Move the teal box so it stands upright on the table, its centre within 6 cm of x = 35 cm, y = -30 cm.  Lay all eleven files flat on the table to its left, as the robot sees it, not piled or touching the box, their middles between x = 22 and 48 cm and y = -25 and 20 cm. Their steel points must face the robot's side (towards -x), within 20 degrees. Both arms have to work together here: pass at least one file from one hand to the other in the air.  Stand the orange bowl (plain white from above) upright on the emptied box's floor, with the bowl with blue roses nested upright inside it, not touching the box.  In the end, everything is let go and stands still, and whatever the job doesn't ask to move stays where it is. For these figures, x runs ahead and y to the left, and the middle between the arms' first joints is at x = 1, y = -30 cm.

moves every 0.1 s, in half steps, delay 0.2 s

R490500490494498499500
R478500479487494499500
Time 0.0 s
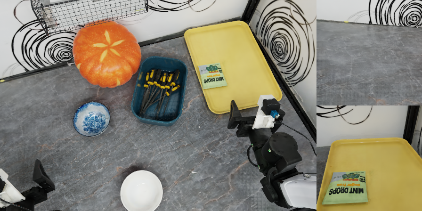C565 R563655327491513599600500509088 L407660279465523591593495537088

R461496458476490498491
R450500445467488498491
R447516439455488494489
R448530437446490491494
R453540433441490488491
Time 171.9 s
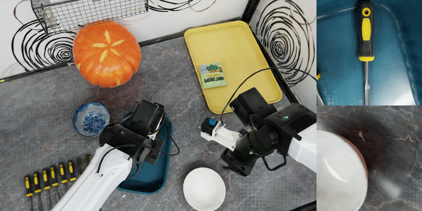C565 R543661283471595489557527578026 L489672297511596526592500460021

L505582516
L502576513
L502564513
L500542512
L500528509
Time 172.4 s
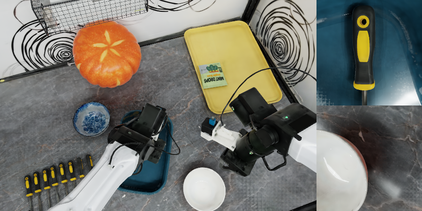C565 R543661283471595489557527578026 L491684300511596526592500460013

L498516504
L496512500
L495512497
L494512494
L494512494
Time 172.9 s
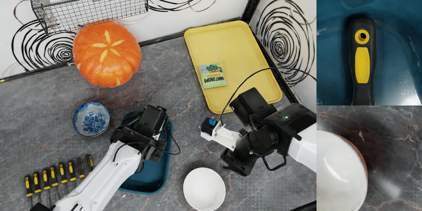C565 R543661283471595489557527578026 L492687302512595527592500460013

L494512494
L492512493
L494510494
L494512494496500503487
L495512493496500503487
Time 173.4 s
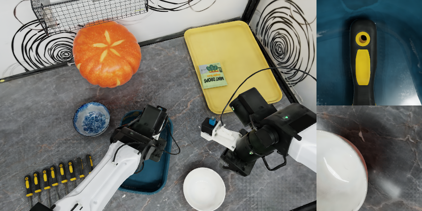C565 R543661283471595489557527578026 L492687303512595528592500460013

L495504488
L494496485
L493474480
L490452476
L488414475
L488374480
L492348493
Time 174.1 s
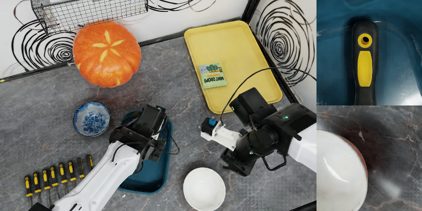C565 R543661283471595489557527578026 L491687302512595528592500460004

L500330509510502494497
L501364507512502495497
L496408498506500497497
L498442492
L500452496
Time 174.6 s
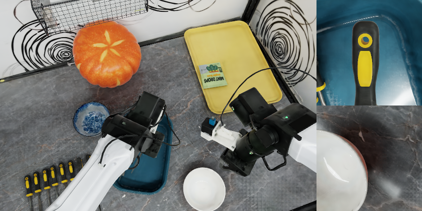C565 R543661283471595489557527578026 L489671301511596524592500460004

L504448505509500496497
L507448508510500494497
L506448510510500494497
L507454508510500494497
L504470505506500497497
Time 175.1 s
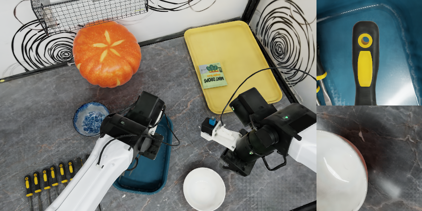C565 R543661283471595489557527578026 L488670299509597522592500460004

L502492501
L500506500
L501510498
L501510498
L500510500
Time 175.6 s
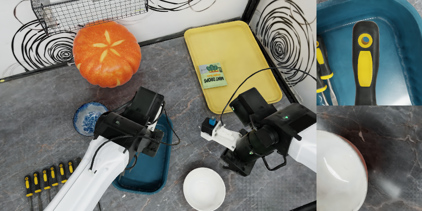C565 R543661283471595489557527578026 L489663300512596527592500460004

L500510500
L500510500
L500510500
L500510500
L500510500
L478510490499494502497
L458508481499488502497
L432506470500482500497
L418484471505478498497
L419462478512476495497
L423460483515476494497
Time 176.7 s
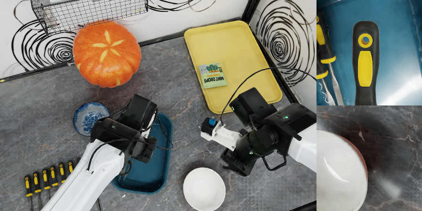C565 R543661283471595489557527578026 L482669295508597521593500464004

L425470479514476496497
L423482474510476499497
L421484473507474499497
L419482473509474500497
L418484475509474500497
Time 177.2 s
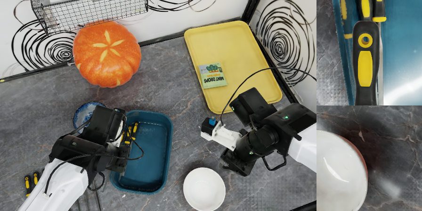C565 R543661283471595489557527578026 L467666288507597524597499478004

L417488472509476500497
L417494472509478500497
L418500471508478502497
L421502470508482502497
L423504474510484503497
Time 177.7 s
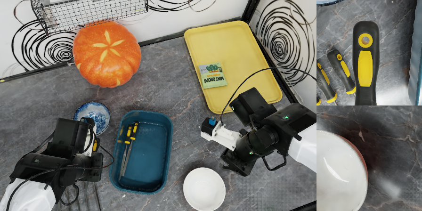C565 R543661283471595489557527578026 L451666281503597525600498494004

L421506473510484503497
L423508474510486503497
L423508474508486502497
L425508475508488502497
L426508473508488502497
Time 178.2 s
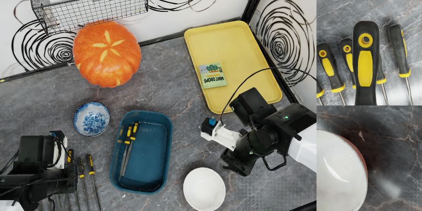C565 R543661283471595489557527578026 L434670274499597526600499508004

L427510471508488502497
L429510472508490502497
L428510474508490502497
L428510474510490503497
L429510472510490503497
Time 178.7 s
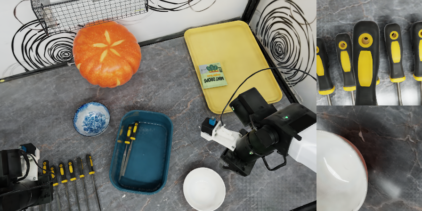C565 R543661283471595489557527578026 L418674267495597525598499521004

L429510472507490504497
L433510477507492504497
L453506486507496504497
L468518487505498503497
L476528489
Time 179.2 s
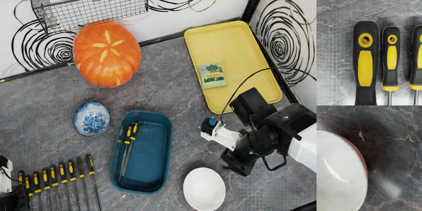C565 R543661283471595489557527578026 L403677261492596526595500532004

L476532489503498499497
L482528492
L490526497
L498524499
L499526497
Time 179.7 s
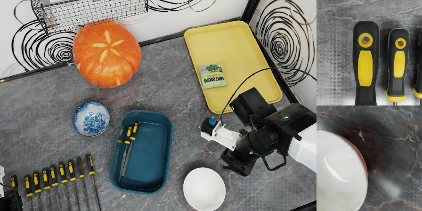C565 R543661283471595489557527578026 L398681259491596526594499535004

L499524497
L498524499
L498524499
L499520497
L499514497
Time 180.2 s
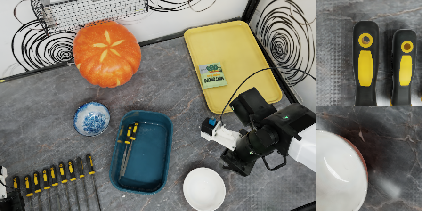C565 R543661283471595489557527578026 L398685259491596527594499534004

L499508497
L501506498
L502508496
L503508495
L501506494
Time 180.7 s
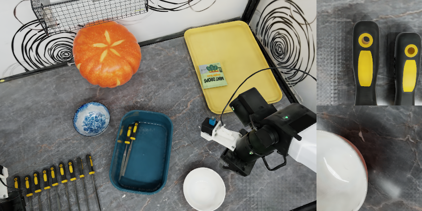C565 R543661283471595489557527578026 L398687259491596528594499534004

L502504496
hold
hold
hold
hold
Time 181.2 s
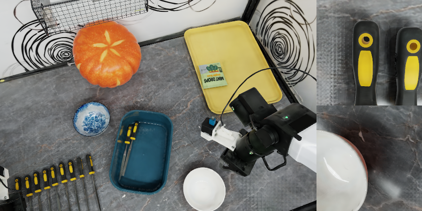C565 R543661283471595489557527578026 L398687259491596528594499534004

L500498500499500502514
L500498500500500500510
L504466502500500500507
L507436504
L531424515501504503500
L550420525503506506500
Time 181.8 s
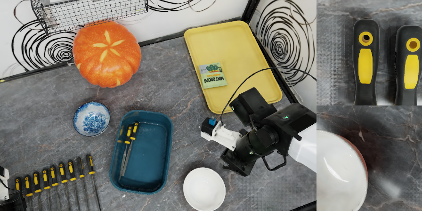C565 R543661283471595489557527578026 L398687258491596527594499534014

L572442526499506506500
L576460519494502506500
L571466521495500509500
L565462522497498510500
L562458528501496510500
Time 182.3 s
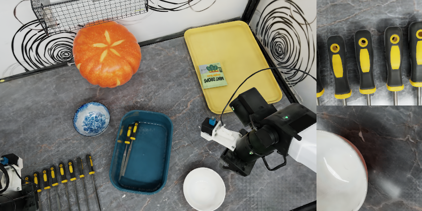C565 R543661283471595489557527578026 L411677264493596529597500524014

L561456529503496511500
L563458530503496511500
L564458529501496510500
L561462529500496512500
L561468527499494511500
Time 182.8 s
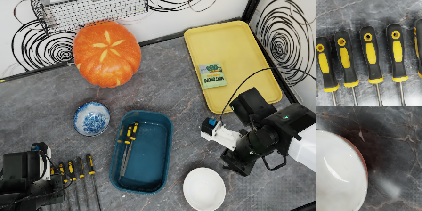C565 R543661283471595489557527578026 L426673269491595529598504517014

L563474523496496511500
L563474523496496511500
L562474525498496512500
L562474525498496512500
L562478525497500514500
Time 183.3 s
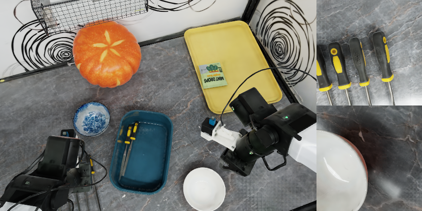C565 R543661283471595489557527578026 L443668276489595530599508511014

L562482525498502517500
L562488525497506519500
L562492525498508520500
L561494527497510521500
L559492526497510521500
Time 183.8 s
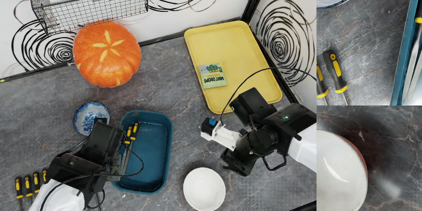C565 R543661283471595489557527578026 L461665284486594530599514502014

L534492517499504518500
L526496514499504518500
L521498512499506518500
L525500521499506518500
L517500514500506516500
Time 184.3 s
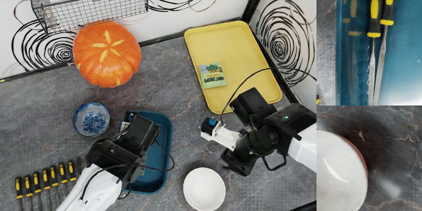C565 R543661283471595489557527578026 L474665288483594531598521492014

L506506510500502512500
L491510509500500512500
L487512511501498510500
L488514514502498508500
L489512517502498508500
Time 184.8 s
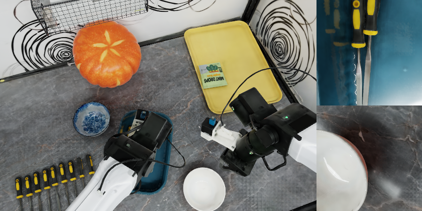C565 R543661283471595489557527578026 L478668290480593530596524488013

L487514516502498508500
L485516515502498508500
L485512515503498506500
L484506512503498506500
L484504507502498508500
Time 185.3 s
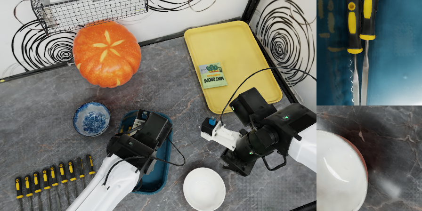C565 R543661283471595489557527578026 L478671292480593530596524488013

L485506503500498509500
L486506501500496509500
L486506501500496509500
L487502502501498507500
L490498501
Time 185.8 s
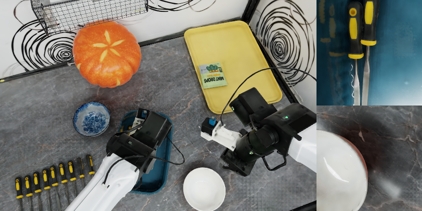C565 R543661283471595489557527578026 L478671293480593531596525488013

L493496501
L496498500
hold
hold
hold
